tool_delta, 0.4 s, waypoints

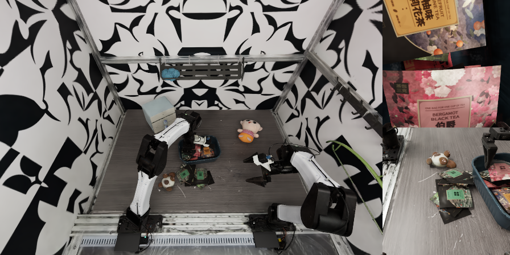R 257 698 310, -91 40 6, 7 0 100, 86. L 1 802 488, 12 99 -4, -7 -3 -100, 76. Camera 883, 0 78 63, 100 0 0

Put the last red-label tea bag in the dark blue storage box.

R500500500500500500502 L502495503502501502499
